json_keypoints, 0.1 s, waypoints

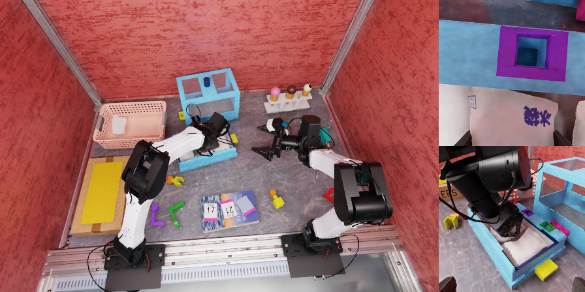R 347 -153 167, 36 91 -22, 93 -37 1, 88. L 417 58 37, 44 13 -89, 32 -95 2, 56. Camera -119 4 887, 53 -1 -85, -6 -100 -2
{"right": {"points": [304.2, -262.1, 192.8, 297.1, -133.4, 166.2, 397.8, -173.1, 167.4]}, "left": {"points": [363.7, 41.9, 143.1, 428.7, 22.1, 37.3, 404.6, 93.6, 36.0]}}

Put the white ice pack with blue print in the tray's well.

{"right": {"points": [303.9, -261.0, 193.2, 297.0, -132.1, 166.1, 398.4, -172.7, 167.5]}, "left": {"points": [363.8, 41.2, 143.2, 430.0, 15.9, 37.1, 403.0, 98.2, 36.0]}}
